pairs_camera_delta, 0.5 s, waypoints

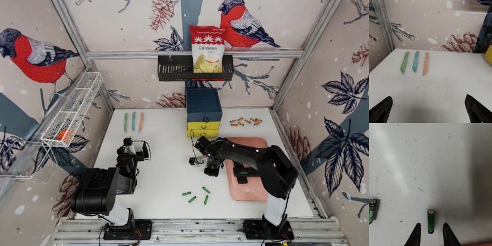R 138 256 885, 2 64 77, 26 -75 61, 30. L -260 113 897, -6 -64 77, 100 -7 2, 95. Camera 880, -1 -64 -77

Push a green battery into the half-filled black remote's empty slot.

R: position x=+0 y=+13 z=+14 rotation rx=-0.6 ry=+0.0 rz=-0.1 grip=+1
